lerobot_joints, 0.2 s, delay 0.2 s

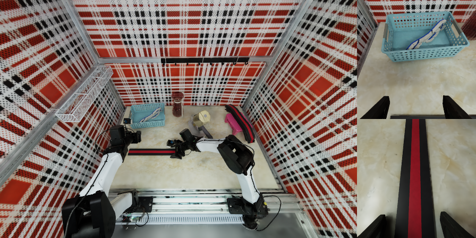R joints 43 126 75 -2 -35 -38, 305 112 13, -3 76 -65, 100 3 0, 72. L joints 11 68 40 -8 9 6, 362 350 167, 81 1 -59, 2 -100 1, 70. Camera -43 58 798, 64 1 -77, 1 -100 0
{"right_j1.pos": 43.3, "right_j2.pos": 126.2, "right_j3.pos": 75.4, "right_j4.pos": -2.3, "right_j5.pos": -34.8, "right_j6.pos": -37.7, "right_grip.pos": 82, "left_j1.pos": 11.2, "left_j2.pos": 68.5, "left_j3.pos": 40.5, "left_j4.pos": -8.2, "left_j5.pos": 8.9, "left_j6.pos": 5.7, "left_grip.pos": 80}

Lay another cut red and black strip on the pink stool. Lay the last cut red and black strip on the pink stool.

{"right_j1.pos": 43.5, "right_j2.pos": 126.5, "right_j3.pos": 75.5, "right_j4.pos": -2.2, "right_j5.pos": -33.5, "right_j6.pos": -36.3, "right_grip.pos": 83, "left_j1.pos": 11.2, "left_j2.pos": 68.5, "left_j3.pos": 40.5, "left_j4.pos": -8.2, "left_j5.pos": 8.9, "left_j6.pos": 5.7, "left_grip.pos": 81}
